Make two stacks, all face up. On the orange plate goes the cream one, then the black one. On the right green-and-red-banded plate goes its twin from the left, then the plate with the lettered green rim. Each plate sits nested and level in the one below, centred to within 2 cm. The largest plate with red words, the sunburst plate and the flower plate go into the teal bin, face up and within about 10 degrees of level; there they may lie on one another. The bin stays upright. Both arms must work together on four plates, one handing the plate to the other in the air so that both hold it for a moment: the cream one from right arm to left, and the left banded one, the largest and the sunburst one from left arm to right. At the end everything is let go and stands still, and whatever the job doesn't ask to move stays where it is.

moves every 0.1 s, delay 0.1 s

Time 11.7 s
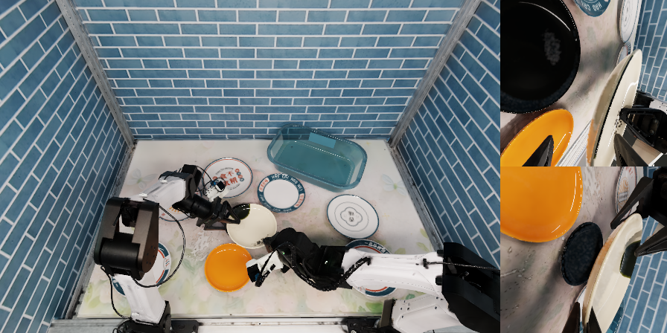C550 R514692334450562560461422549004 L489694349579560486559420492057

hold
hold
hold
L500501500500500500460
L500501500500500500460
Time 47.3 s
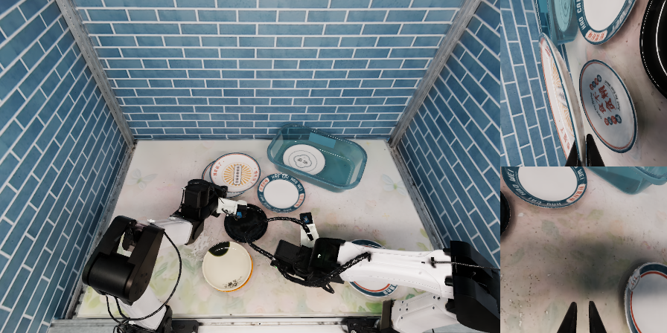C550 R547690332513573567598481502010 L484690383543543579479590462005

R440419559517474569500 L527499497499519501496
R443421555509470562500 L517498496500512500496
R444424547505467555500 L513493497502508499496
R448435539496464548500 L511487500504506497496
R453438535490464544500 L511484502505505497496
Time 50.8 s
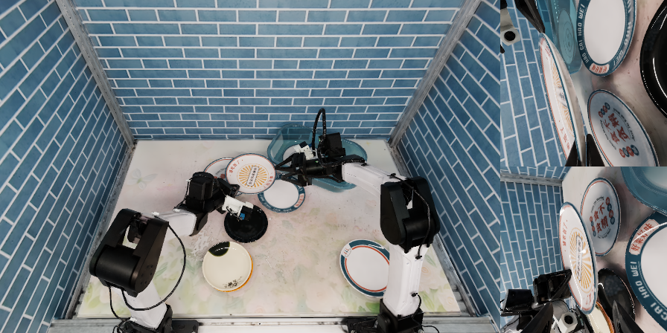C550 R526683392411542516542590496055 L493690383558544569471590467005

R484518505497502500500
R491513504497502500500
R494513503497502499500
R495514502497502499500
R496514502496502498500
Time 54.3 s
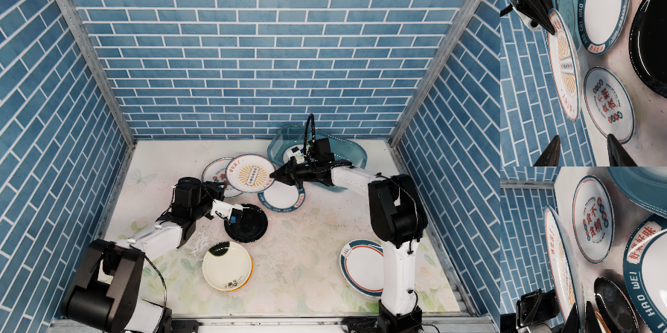C550 R522689394412544517543590489005 L480684376544546577477589460044

R565460541505520495495 L471549512491477503500
R572454545506523494495 L489540511496489501500
R572456544504523493495 L496521508500495500500
R571462542502523493495 L498510506
R568469539500522493495 L497509503
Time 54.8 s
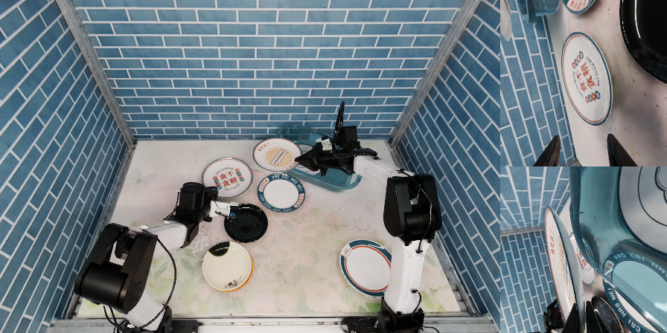C550 R546683410423550539544586476005 L473695380526551582485586451044

R567477537499521493495 L496513500497497501500
R556492531498518493495 L496516499496497502500
R546507525497514494495 L495517499496497502500
R525527510494508495495 L496515498496498502500
R510536500492503497495 L498511498497499501500
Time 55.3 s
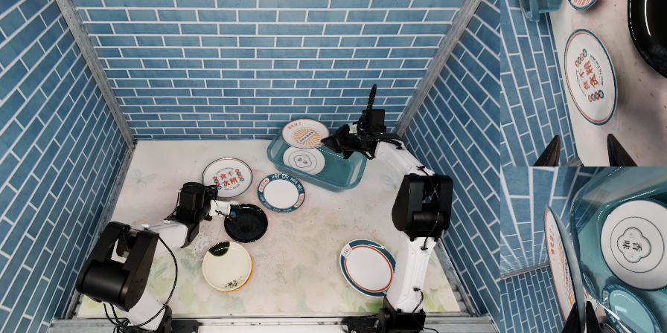C550 R569676423438555556542583464005 L472695381525551583485586451044

R503525498495501498495 L499505499
R501515498 L500503499
R501506499 L500502499
R501503500
R501502500
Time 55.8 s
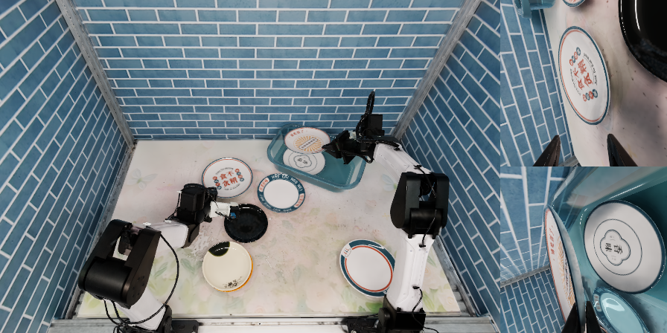C550 R571683423440560553542580457005 L472697381524552582485585450044

R501503500502499498495
R501502500502499498495
R501500501502499498495
R500497502503499498495
R500496502503499499495
R500496502
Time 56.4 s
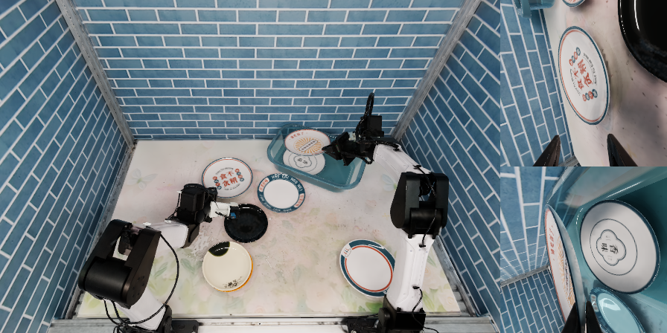C550 R571685422441561553543579457005 L472697381524552582485585450044

R499496502
R499497501
R499497501
R499498501
hold
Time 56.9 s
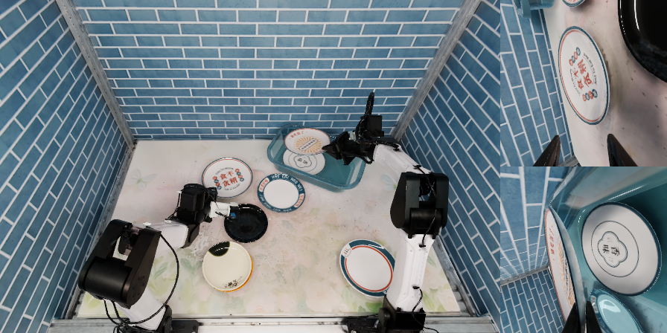C550 R571684423441560554543580458005 L472697381524552582485585450044

hold
R499508500501499500495 L502505504501500500492
R499518501 L503509507502500499492
R498532501501498499495 L506520513503500499495
R498542501501497499495 L507525517504500499500
R498548501 L508523521505500498500
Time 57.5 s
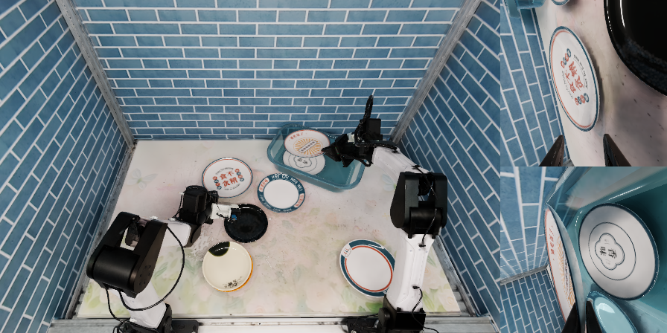C550 R571688423441559554544580460005 L472704382524555580484584448036

R498550500 L509514525506500498500
R498540500 L509498529508499497500
R498528502 L510489531508499498500
R498514504 L508491527505499499500
R499506504502500501495 L506493525503499499500
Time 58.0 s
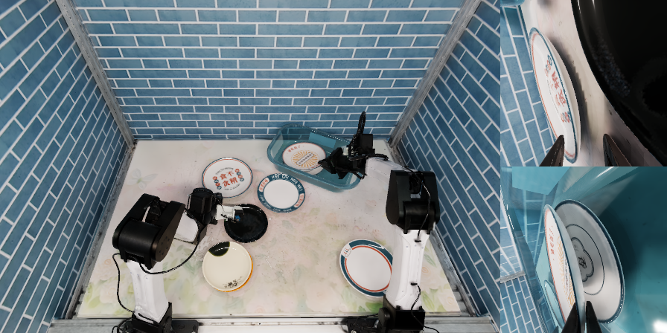C550 R571704422441561553546579460005 L475713388524554580485584448036

R499504502 L504496523
R499506500 L502499519
R499507499 L500500513
R499508498 L499499509
R499508498 L499497507
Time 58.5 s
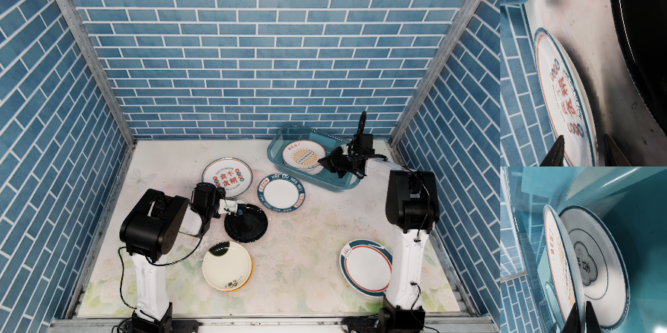C550 R571704424441559555546581462005 L477713393525553581485585449036

R499507498 L499497507
R499504498 L500497505
L499498503
hold
hold
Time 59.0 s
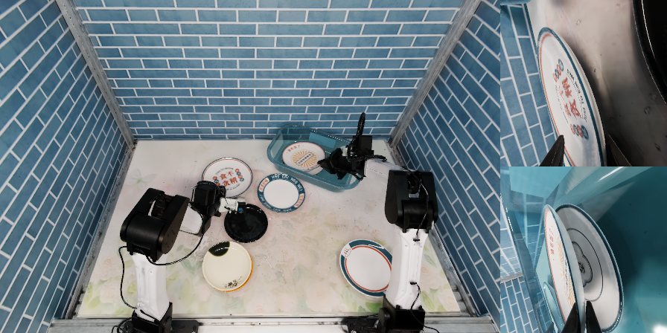C550 R571705423441560554545580461005 L477713395525552582485585450036

hold
hold
hold
R500502498499500500518 L499500501500500501464
R501505497498501499518 L499500501500500501464
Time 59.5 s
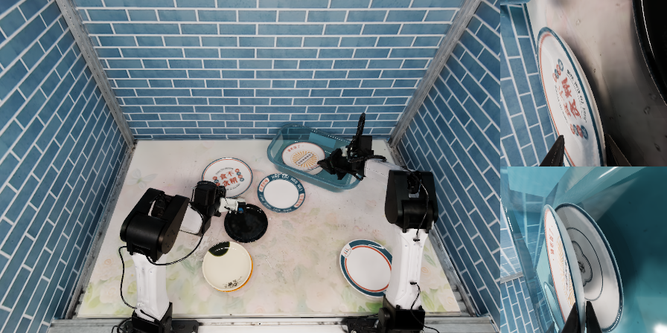C550 R570706423440559554545580461006 L477713395525553581485585450025

R506499492498500499514 L499498501500500500486
R512492487 L500493503502500500495
R517485481498499499500 L502470510508500498495
R520476476498499500500 L504452514511500497495
R525465476 L514432508513508497495
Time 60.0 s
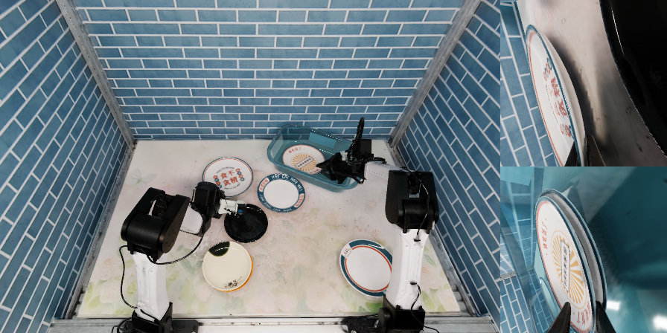C550 R570709420439561551544579458022 L477715394524556580484583447005

R527464476500500499500 L525414500515515496495
R521457481 L537414485515526496495
R515454483500498498500 L545427471512533497495
R492456475499492499500 L545449465508534499495
R471456468500486500500 L543465462505533500495
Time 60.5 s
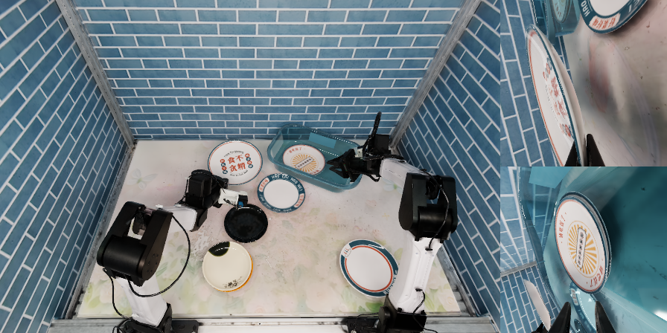C550 R577695413437559550543581460022 L484691391540544580479590461005

R451462457500479502500 L530493466498524502495
R435468449500473504500 L516513471493515504495
R429475445500471505500 L508513479494509503495
R431479443499471505500 L506507485497506502495
R444482453499476504500 L507500489500506500495
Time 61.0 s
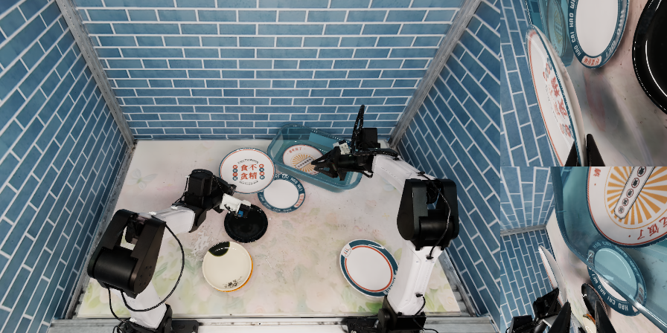C550 R555683400422554532548584475022 L490691384553550568469586460005

R454482463501480503500 L508496491502505499495
R472483478503487501500 L508494492502505499495
R484483490506492500500 L508494492502505499495
R495485497505496499500 L508493493503505499495
R500488498503498499500 L506492495503504498495
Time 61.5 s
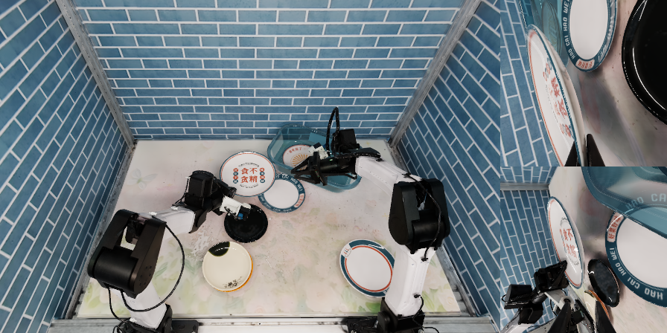C550 R539681390414550515548587487022 L490693382554552566468585459005

R501489498503499499500 L504491498503502498495
R502490497 L502491501503501499495
R502491497 L501493503
R502491497 L501496503
R502491497 L500497502
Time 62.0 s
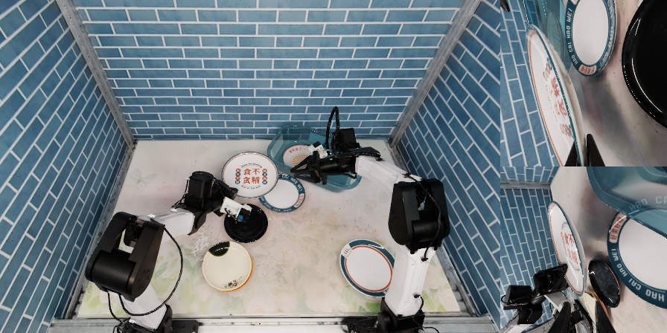C550 R539680390414549515548587489022 L491691380556551565467586461005

R502492498 L500498502
R501492499 L500499502
R501496500
hold
R501503500
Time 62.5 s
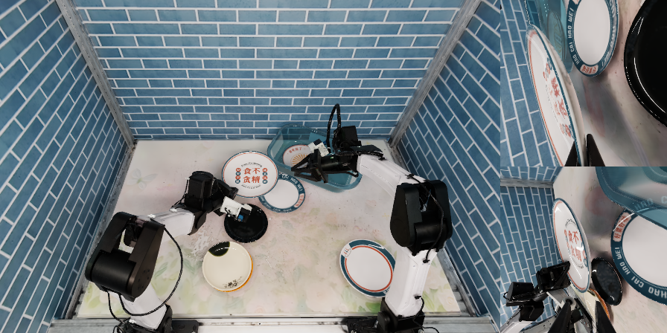C550 R539677389414549515548587491022 L492691381556550566468587462005

R501503500
R501503501
R501503501
R501503501
R501503501
R501503501
R501503501
R501503500
R496506502500501499534
R492511503500502498534
R483519505501502498518
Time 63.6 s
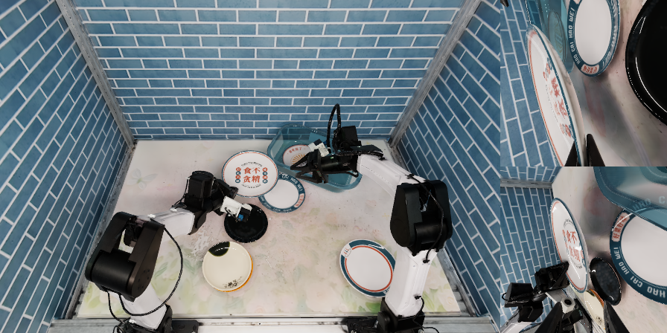C550 R539677390415550516549587491046 L492691381557550566468587462005

R475527505502502498500
R470532507
R467535510502502499500
R471532512
R476530511
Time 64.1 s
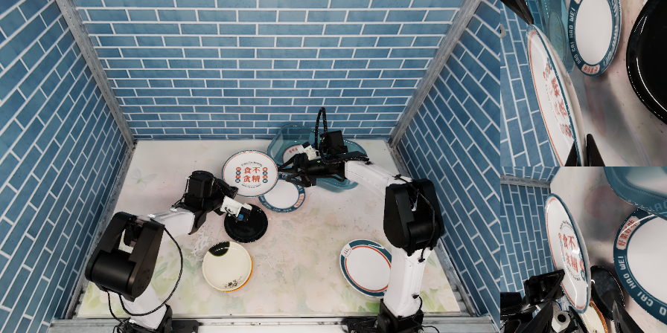C550 R529683390416551518551586495055 L492690381557549566468587463005

R482519507499502501500
R487512503499500501500
R491509502
R494510502
R495510503
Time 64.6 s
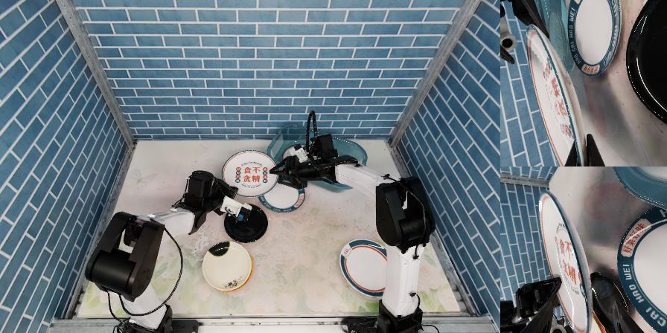C550 R523686391416551518551586496055 L492690381557549566468587463005

R496510503
R496510503
R496509502
R497505502
R498500502
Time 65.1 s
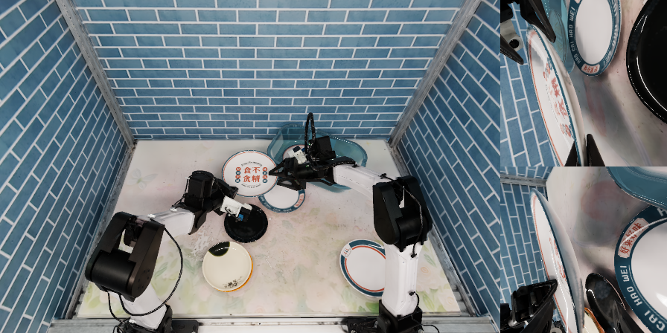C550 R523689391416551517551586494055 L492691381556549566468587462005

R499498502
R500498501
hold
hold
hold
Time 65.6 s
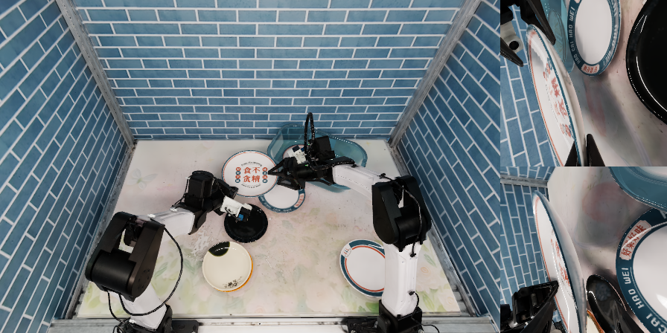C550 R522688392416551518551586495055 L492691381556550566468587462005

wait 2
R501500500500500500460
R500500500500500500460
R500500499500500500463
R500500500500500500484
R500500499499500501494
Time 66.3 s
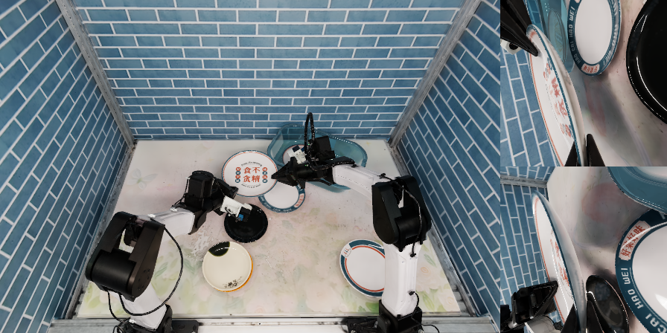C550 R522689392416551518551586495006 L492691381556550566468587463005

R500500499499500501494
R500500499499500501494
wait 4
R499495500501499502494 L499508496497500501540
R497489501502498503495 L497515493494499502540
R496486501504498504495 L490517485491499503527
R496484502505497504495 L483519476489499504500
R496483502506497504495 L475515467487497504500
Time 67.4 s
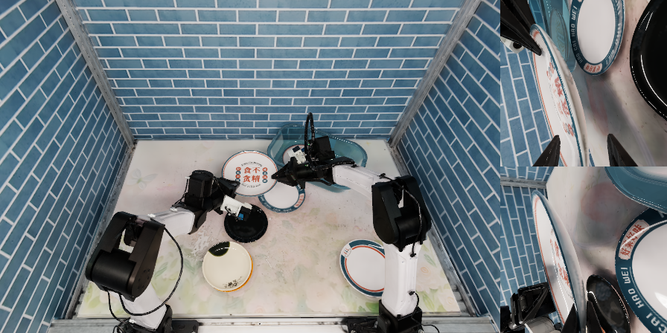C550 R522689392416551518551586493006 L492690381556549567468587463044

R496483502506497504495 L470509458486497503500
R505480507506501503495 L479500456481485503500
R515477513505504502495 L492497456475474504500
R533471523504511501495 L504500453471460505500
R549464532504517499495 L505501453471450508500
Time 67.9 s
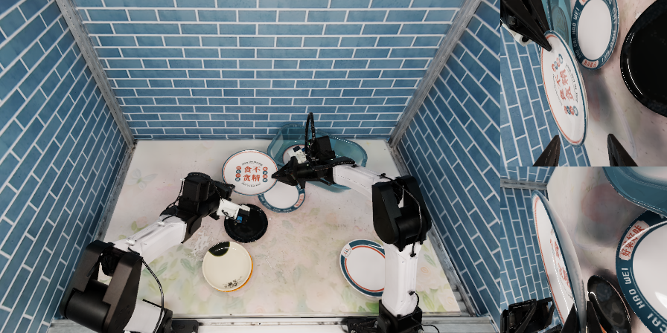C550 R522688392416551519550586492006 L488683373550553568471585455044

R564459541504523497495 L494510453478442514500
R570452545505526496495 L480517452484438521500
R570447546505527496495 L470523453492439527500
R570447545505527495495 L464519454499442531500
R568453543503527495495 L463509456508449530500
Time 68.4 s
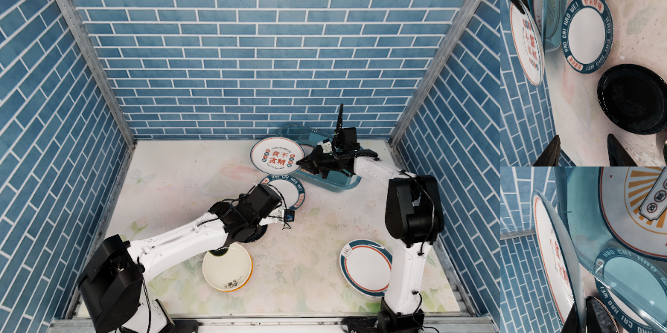C550 R548685408427556540548583471006 L506678356507570571498571430044

R567460541502526495495 L467499459515456528500
R556473534501522495495 L474501462521465524500
R547486529501518496495 L482505466525472522500
R526512513497510496495 L485522476520479516500
R510530500493504496495 L489534487516484509500
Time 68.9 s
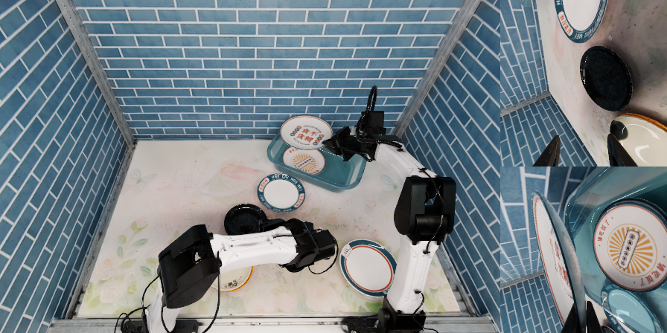C550 R570676421444558558541581458006 L513685341465558573516581443044

R502522497495501497495 L491535497509488500500
R502510497498500497495 L496533503504491493500
R502499501502500497495 L495519503502495496500
R501493503504500497495 L487513500500496503500
R501492503504500497495 L478508499499497510500
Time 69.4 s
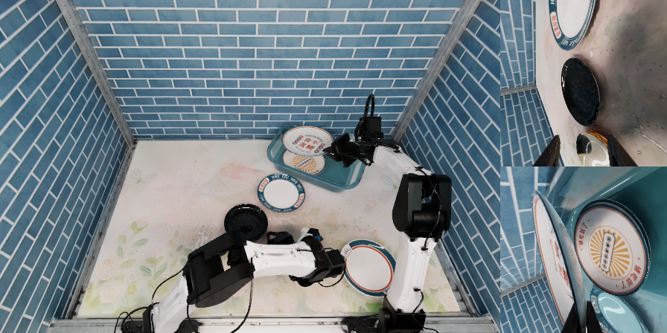C550 R571685420446564555540577450006 L519697339465557574535581454044

R501491503504500497495 L473506498498498513500
R501491503504500498495 L472506498498498515500
R500491503504499498495 L471506497497498516500
R500491502504499499495 L473503498498498515500
R499491502504499499495 L477500498498499513500
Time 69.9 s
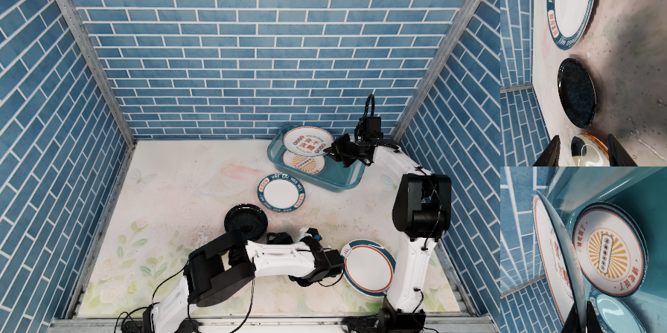C550 R572685420447564555541576450006 L518699340463557573536581454044

R499491502503499499495 L483497498499500510500
R500491502503499500495 L489495498499501508500
R500492501 L494495499500501505500
R500492501 L496496500501501503500
R500492501 L499497500
